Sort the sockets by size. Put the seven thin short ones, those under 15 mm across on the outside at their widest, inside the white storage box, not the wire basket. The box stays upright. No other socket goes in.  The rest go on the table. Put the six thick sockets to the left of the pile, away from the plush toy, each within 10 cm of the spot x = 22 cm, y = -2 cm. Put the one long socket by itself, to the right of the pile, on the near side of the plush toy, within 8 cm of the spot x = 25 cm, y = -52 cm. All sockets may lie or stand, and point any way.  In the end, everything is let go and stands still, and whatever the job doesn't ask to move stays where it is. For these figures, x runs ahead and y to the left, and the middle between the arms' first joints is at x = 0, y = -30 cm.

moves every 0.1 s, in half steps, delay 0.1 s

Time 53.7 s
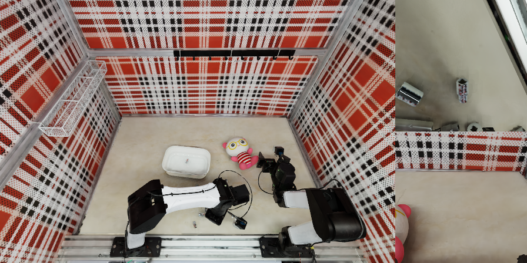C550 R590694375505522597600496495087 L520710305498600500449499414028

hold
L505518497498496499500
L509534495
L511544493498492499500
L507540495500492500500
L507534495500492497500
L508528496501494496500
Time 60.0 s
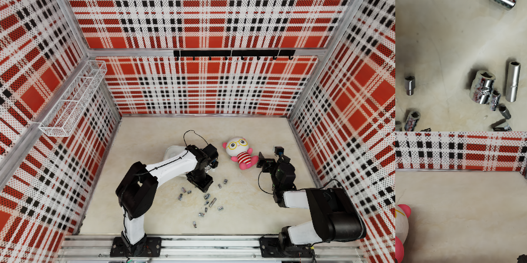C550 R590694375505522597600496495087 L506707334513598488575482436043

L509502495498494499500
L505504494
L504504493
L502504494
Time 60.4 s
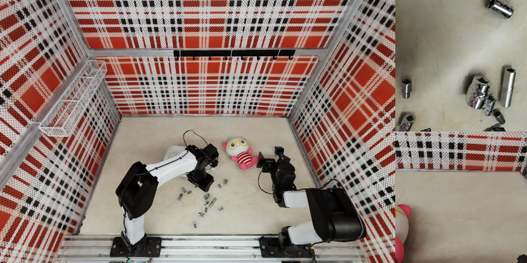C550 R590694375505522597600496495087 L507707334515598489576482438043

L501504493
L499504494
L498502496
hold
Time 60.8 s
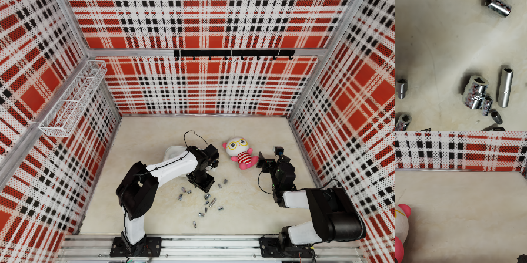C550 R590694375505522597600496495087 L507708333515598488576481438043

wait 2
L512516495505502509500
L525530489510502516500
L525530492511502517500
L516528506511500512500
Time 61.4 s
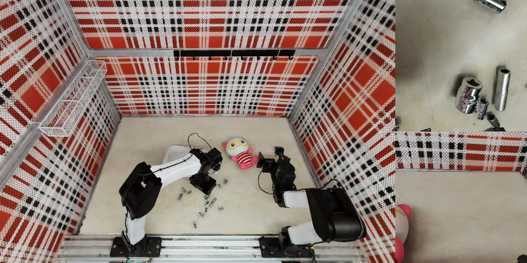C550 R590694375505522597600496495087 L510712329509599487575485435043

L505522519512496505500
L502522525512494502500
L499526520509496502500
L497526516506496502500
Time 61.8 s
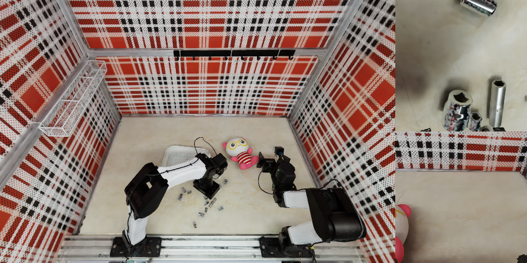C550 R590694375505522597600496495087 L512715329508599490575487435043

L497524513506498502500
L497522513506498502500
L497516513506498502500
L498516512506498502500
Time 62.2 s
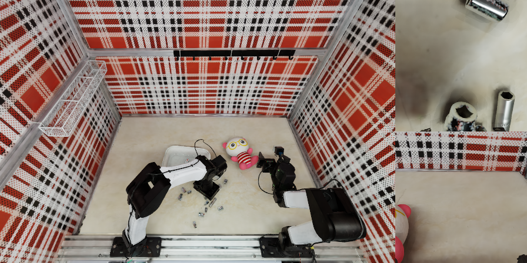C550 R590694375505522597600496495087 L512718329508599490576488436043

L498516512506498502500
L495514512505498504500
L495510512505498504500
L495506512505498504500
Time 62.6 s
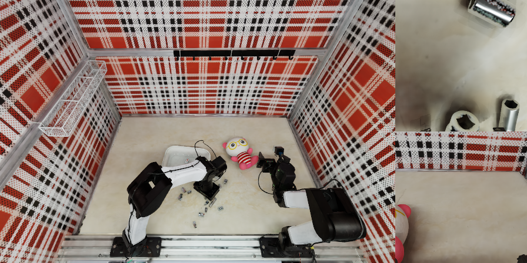C550 R590694375505522597600496495087 L512720329508599490576488436043

L494504510505500504500
L494504510505498504500
L494504510505500504500
L495502509
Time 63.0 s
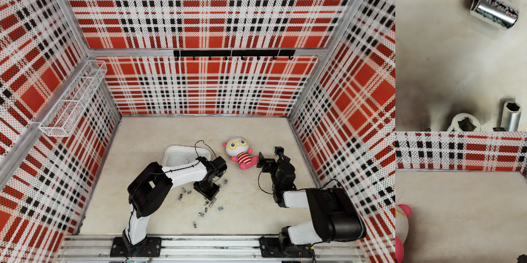C550 R590694375505522597600496495087 L512720330508599491576489436043

L496502507
L499500504
hold
hold
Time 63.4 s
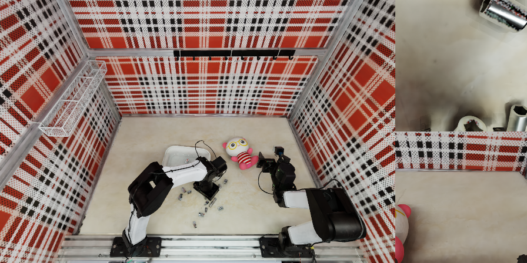C550 R590694375505522597600496495087 L511721330506600492576490436043

hold
L502498501501500498460
L502498501501500498460
L502498501500500500478
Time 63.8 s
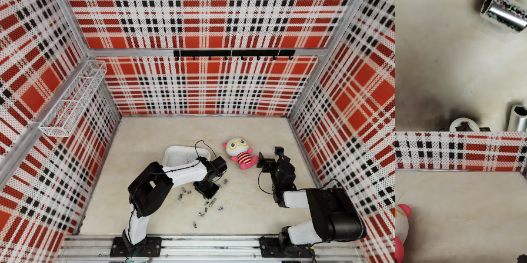C550 R590694375505522597600496495087 L511721330507600493576490436023

L500498500500500500479
L500498500500500500479
L497476500
L496452502
L476430504500490500490
L458412507503480497490
